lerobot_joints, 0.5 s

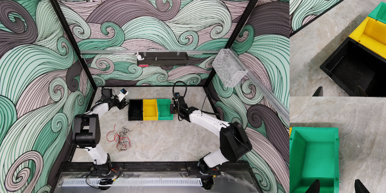R joints 27 89 56 -15 18 18, 390 -162 140, 71 2 -70, 3 -100 1, 47. L joints 1 100 65 -13 37 36, 441 208 146, 55 -60 -59, -75 -66 -3, 44. Camera -129 61 880, 64 0 -76, 0 -100 0
{"right_j1.pos": 27.1, "right_j2.pos": 89.4, "right_j3.pos": 56.4, "right_j4.pos": -15.2, "right_j5.pos": 17.6, "right_j6.pos": 18.3, "right_grip.pos": 52, "left_j1.pos": 1.3, "left_j2.pos": 99.6, "left_j3.pos": 64.8, "left_j4.pos": -12.9, "left_j5.pos": 37.1, "left_j6.pos": 35.8, "left_grip.pos": 48}

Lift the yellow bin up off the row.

{"right_j1.pos": 27.6, "right_j2.pos": 89.8, "right_j3.pos": 57.6, "right_j4.pos": -15.8, "right_j5.pos": 18.2, "right_j6.pos": 19.0, "right_grip.pos": 50, "left_j1.pos": -3.2, "left_j2.pos": 119.3, "left_j3.pos": 96.8, "left_j4.pos": -50.5, "left_j5.pos": 50.3, "left_j6.pos": 63.5, "left_grip.pos": 48}
